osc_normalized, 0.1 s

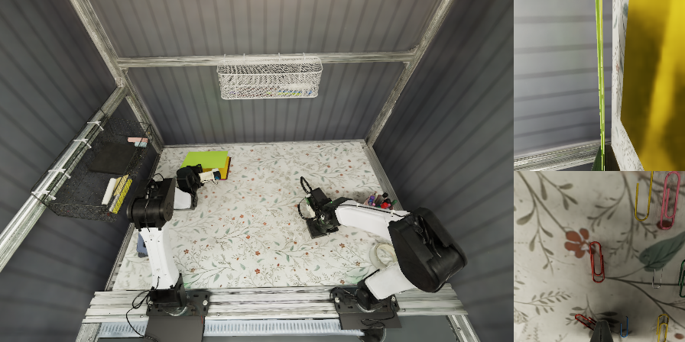R 236 -196 14, 12 1 -99, 22 -97 1, 0. L 550 315 70, 97 -1 -25, -25 0 -97, 0. Camera -79 23 821, 62 2 -79, -1 -100 -3

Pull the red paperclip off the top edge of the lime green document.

[0.000, 0.000, 0.000, 0.008, -0.002, 0.001, 1.00, 0.000, 0.000, 0.000, 0.000, 0.000, 0.000, 1.00]
